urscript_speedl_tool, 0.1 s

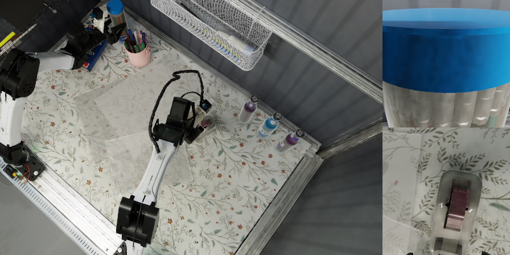R 11 996 315, 37 85 38, 67 4 -74, 45. L -296 1000 760, 71 7 70, 70 -1 -71, 58. Camera 1120, 0 96 29, 100 0 0

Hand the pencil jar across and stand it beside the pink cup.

speedl(in_tool([0.000, 0.000, 0.000, 0.00, 0.00, 0.00]), a=5) # right
rq_move(132) # right
speedl(in_tool([-0.030, -0.001, 0.001, 0.00, 0.00, 0.00]), a=5) # left
rq_move(209) # left
